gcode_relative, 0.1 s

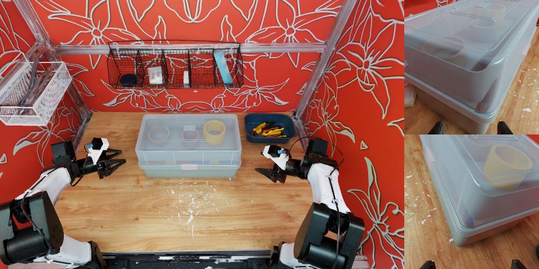R 312 -267 194, 48 78 -41, 88 -42 24, 60. L 346 260 181, 50 -82 -26, -85 -52 0, 46. Camera -132 -56 877, 64 1 -76, 0 -100 -1

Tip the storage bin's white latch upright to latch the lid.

T1 G91 G1 X0.0 Y0.0 Z0.0 A0.0 B0.0 C0.0 S59.7
T2 G91 G1 X-5.6 Y0.8 Z2.2 A0.1 B-0.2 C0.5 S48.2
